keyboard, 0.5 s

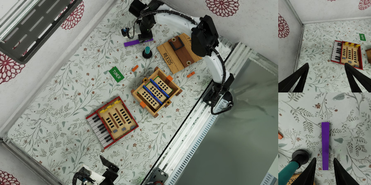R 9 930 479, -21 98 -3, -23 -2 97, 41. L -173 757 -151, -57 64 51, 67 1 75, 88. Camera 985, 0 98 19, 100 0 0

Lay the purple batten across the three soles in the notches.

R> f11 w1
